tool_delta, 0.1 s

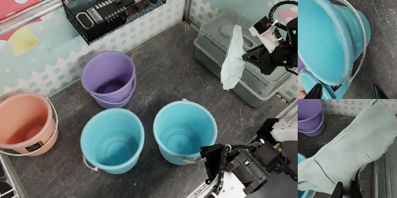R 310 583 511, -57 62 54, 69 0 72, 9. L 177 730 230, -22 83 52, 32 56 -76, 56. Camera 962, 0 86 52, 100 0 0

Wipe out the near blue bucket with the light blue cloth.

R500500500500500500491 L500500500500500500501
